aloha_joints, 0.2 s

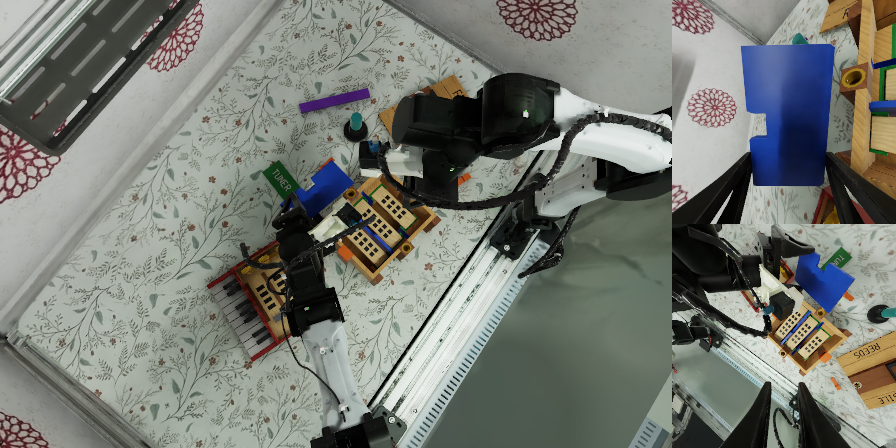R joints 31 89 104 -90 -16 5, 230 -110 288, 12 37 -92, 49 -83 -27, 26. L joints -36 103 56 16 10 63, 381 -12 129, 58 -65 -50, -69 -5 -73, 74. Camera 219 106 985, 11 -15 -98, -81 -59 0
[-0.628, 1.800, 0.983, 0.273, 0.177, 1.094, 0.80, 0.535, 1.547, 1.822, -1.579, -0.279, 0.083, 0.28]

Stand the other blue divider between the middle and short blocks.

[-0.634, 1.712, 0.890, 0.437, 0.327, 1.295, 0.69, 0.534, 1.547, 1.822, -1.579, -0.279, 0.083, 0.29]
